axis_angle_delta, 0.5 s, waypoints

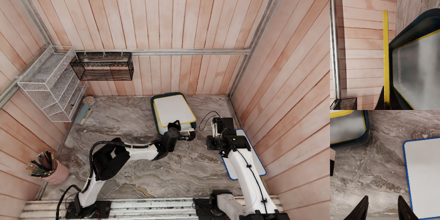R 256 -305 170, 48 0 -88, -1 -100 -1, 45. L 406 -139 139, 93 -32 -19, -22 -5 -97, 6. Camera -114 -60 881, 64 -1 -77, -2 -100 0

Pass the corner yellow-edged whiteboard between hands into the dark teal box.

right position: 0.0 0.0 0.0; rotation: 0.48 0.01 -0.88 0.2; gripper: 4.5
left position: 0.5 0.6 -3.9; rotation: -0.23 0.97 -0.09 5.1; gripper: 2.4
